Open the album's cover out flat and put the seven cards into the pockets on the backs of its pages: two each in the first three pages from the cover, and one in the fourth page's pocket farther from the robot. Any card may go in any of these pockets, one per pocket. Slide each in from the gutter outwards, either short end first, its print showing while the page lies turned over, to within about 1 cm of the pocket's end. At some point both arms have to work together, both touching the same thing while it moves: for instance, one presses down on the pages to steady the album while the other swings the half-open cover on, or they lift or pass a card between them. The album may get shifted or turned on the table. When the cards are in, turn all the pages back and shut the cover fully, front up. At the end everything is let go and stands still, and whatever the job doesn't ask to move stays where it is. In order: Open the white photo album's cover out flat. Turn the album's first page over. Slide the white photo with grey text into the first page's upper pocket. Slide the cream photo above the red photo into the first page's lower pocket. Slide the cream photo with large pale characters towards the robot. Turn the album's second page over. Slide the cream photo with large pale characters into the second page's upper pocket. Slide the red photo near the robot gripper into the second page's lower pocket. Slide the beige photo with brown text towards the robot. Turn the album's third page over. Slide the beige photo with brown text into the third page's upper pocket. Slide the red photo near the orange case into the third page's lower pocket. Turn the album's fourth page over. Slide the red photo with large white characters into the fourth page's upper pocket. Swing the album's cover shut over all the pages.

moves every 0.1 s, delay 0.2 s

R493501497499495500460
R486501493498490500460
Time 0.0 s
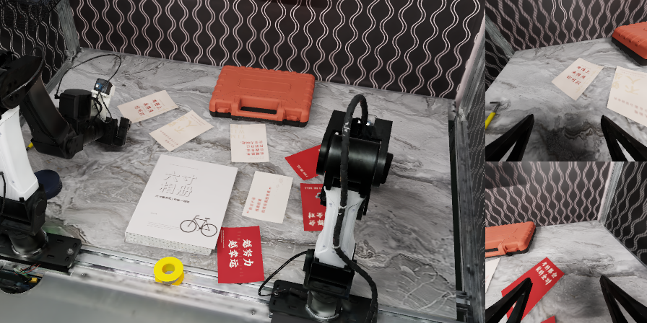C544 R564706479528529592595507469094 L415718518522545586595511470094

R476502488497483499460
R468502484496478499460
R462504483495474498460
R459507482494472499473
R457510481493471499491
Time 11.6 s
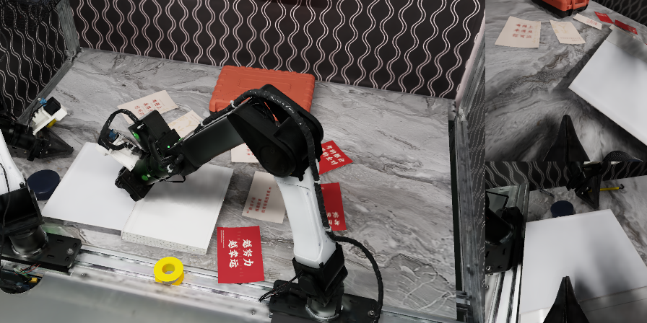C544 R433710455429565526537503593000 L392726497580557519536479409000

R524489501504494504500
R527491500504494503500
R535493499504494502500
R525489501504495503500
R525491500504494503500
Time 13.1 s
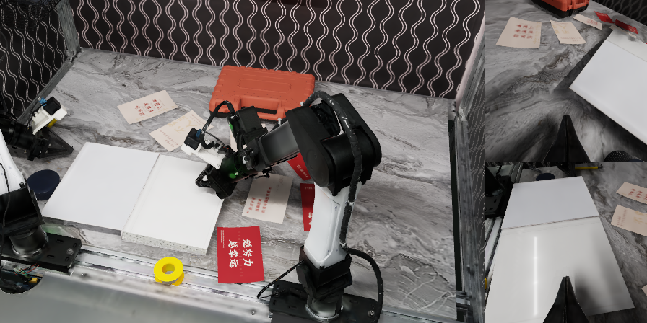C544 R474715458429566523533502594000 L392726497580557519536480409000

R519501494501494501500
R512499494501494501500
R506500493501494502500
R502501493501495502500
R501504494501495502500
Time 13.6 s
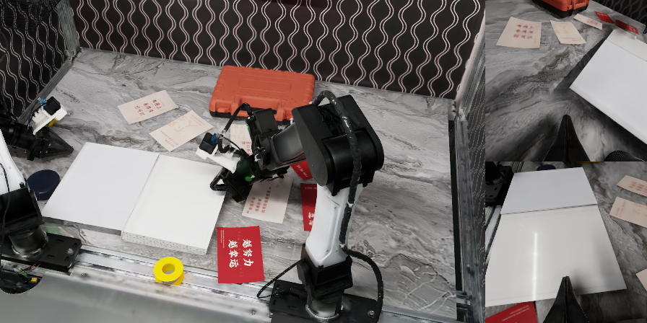C544 R481717458429567521530502595000 L392726497580557519536480409000

R500504496501496502500
R500505498501497502500
R500507498500497502500
R499504498500497502500
R499501499501497502500
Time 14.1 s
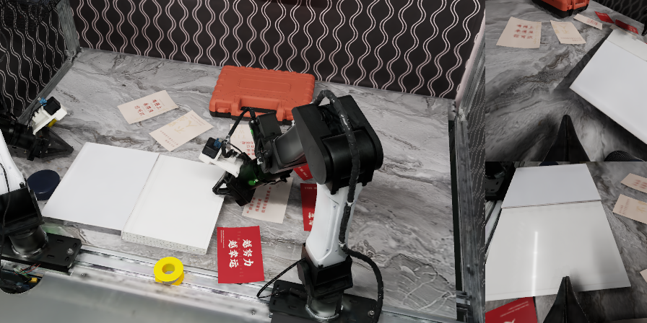C544 R483720457428567520528502596000 L392726497580557519536480409000

R498498498501497502500
R498498498501497502500
R498499497500498502500
R498499497500498502500
R499499498
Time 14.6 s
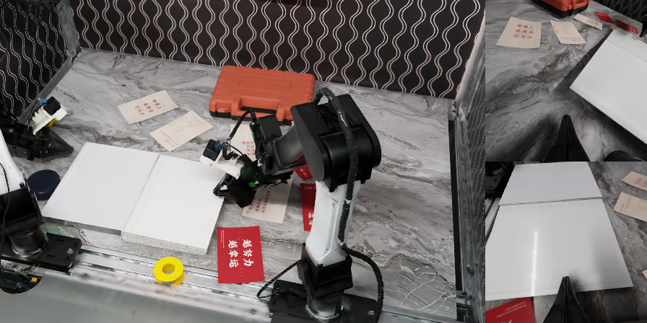C544 R483720457428567520528501596000 L392726497580557519536480409000

R499499499
hold
hold
hold
hold
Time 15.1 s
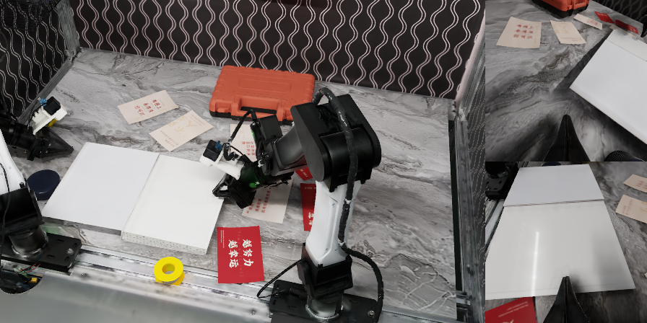C544 R482720456427565519526502596000 L392726497580557519536480409000

R500503501
R500506502
R500506503
R501506502
R501504502
R500504501
R500504500
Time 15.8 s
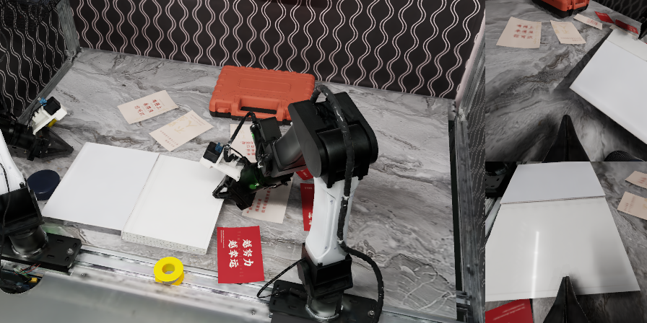C544 R482722457427566519526502596000 L392726497580557519536480409000

R500505499
R500505499
R500505500
R501505499
R501507499
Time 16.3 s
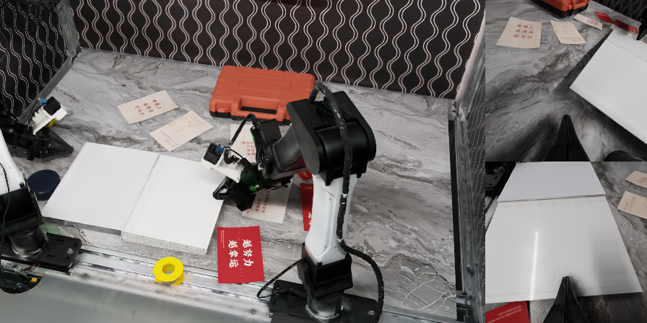C544 R482723457426565519526501597000 L392726497580557519536480409000

R502508498
R502509498
R503511497
R504511496498501498500
R500500500500500500500
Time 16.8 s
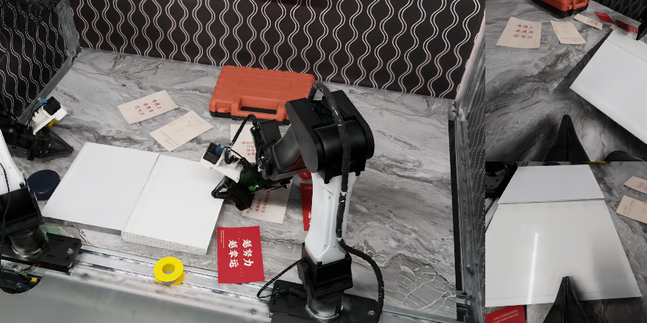C544 R481723458425563520525500597000 L392726497580557519536480409000

R500500500
hold
hold
R503498499498501497500 L504503495500499500500
R505496498496502495500 L508506491500498500500
R511496497496502496500 L512508486500496500500
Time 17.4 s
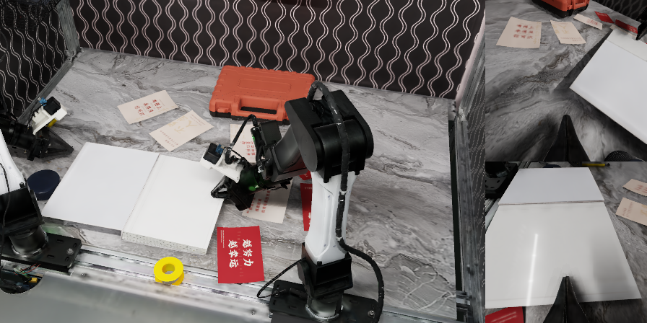C544 R481723458424562520525500597000 L392726497580557519537480409000

R517496496498502496500 L515508484501496500500
R520496497500501497500 L516504490502497501500
R521496495 L517502496503498500500
R519498492 L512497501503499500500
R518499489 L507493502503499499500
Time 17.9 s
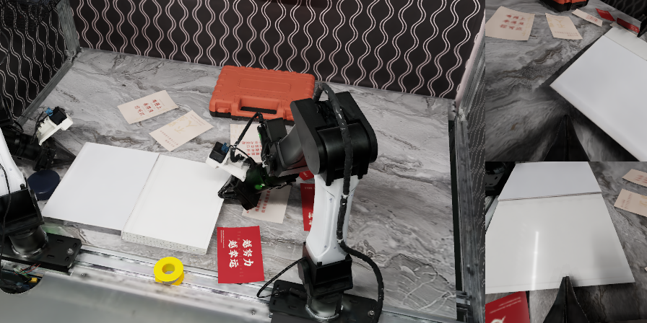C544 R487723458427566519527502596000 L397729491579558521540478411000

R512502489 L503493502
R507504491500496501500 L503495501
R502506493500495501500 L503497499
R501508495500495501500 L503498499
R499511496499496500500 L504498499
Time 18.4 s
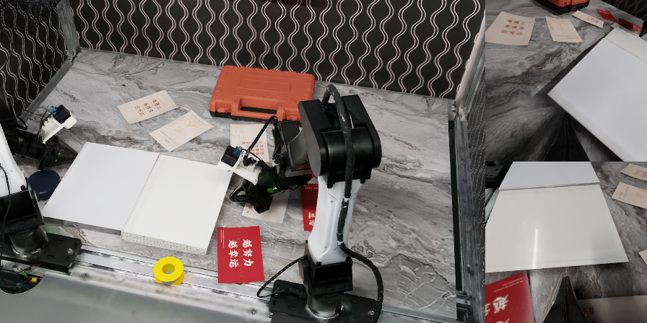C544 R492724456427566519526501597000 L398728492578558523541480411000

R498509498500497500500 L503498499
R496505500 L503498499
R494501501 L502499499
R492500501 L502500499
R491500500
